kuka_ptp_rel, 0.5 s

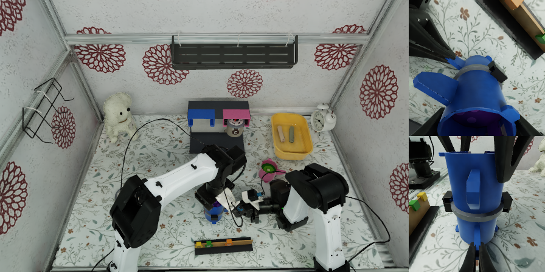R joints 20 125 25 73 -69 -21, 239 -46 41, -1 99 -16, 100 0 -1, 7. L joints -49 113 96 -74 -2 87, 240 22 119, 0 0 -100, -68 74 0, 68. Camera -124 62 897, 64 -1 -77, -2 -100 0

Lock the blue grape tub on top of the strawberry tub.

R: PTP_REL {A1 -0.01, A2 0.08, A3 0.02, A4 0.10, A5 -0.06, A6 0.17}
R: GRIP(0.0)
L: PTP_REL {A1 0.44, A2 -0.06, A3 -0.08, A4 0.14, A5 0.21, A6 0.23}
L: GRIP(26.9)
